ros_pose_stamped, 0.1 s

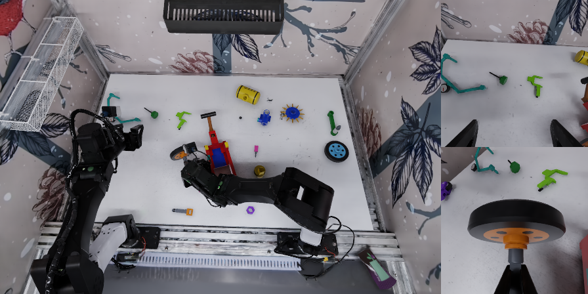R 245 118 91, 67 52 -53, 50 -84 -21, 10. L 322 301 204, 88 -15 -46, -10 -99 14, 71. Camera -100 -22 908, 45 3 -89, 4 -100 -1
right_pose: {position: {x: 0.2449, y: 0.1179, z: 0.0912}, orientation: {x: -0.856, y: -0.183, z: -0.434, w: 0.212}}
right_gripper: {position: 0.0099}
left_pose: {position: {x: 0.3220, y: 0.3006, z: 0.2038}, orientation: {x: 0.854, y: -0.008, z: 0.513, w: 0.085}}
left_gripper: {position: 0.0712}

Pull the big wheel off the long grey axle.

right_pose: {position: {x: 0.2309, y: 0.1077, z: 0.1346}, orientation: {x: -0.818, y: -0.247, z: -0.399, w: 0.331}}
right_gripper: {position: 0.0000}
left_pose: {position: {x: 0.3020, y: 0.2615, z: 0.2046}, orientation: {x: 0.865, y: -0.085, z: 0.461, w: 0.178}}
left_gripper: {position: 0.0635}
